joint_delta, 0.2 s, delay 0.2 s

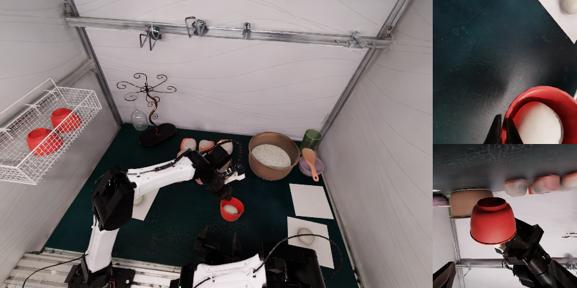R joints 94 101 59 -80 70 -50, 145 -73 138, 95 -13 -28, 16 98 9, 94. L joints -45 119 100 -48 24 4, 290 -90 111, -5 -54 -84, -81 -48 35, 7. Camera -91 -58 804, 69 4 -72, 10 -99 4

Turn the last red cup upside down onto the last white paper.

R500500500500500500501 L509510566345567443493
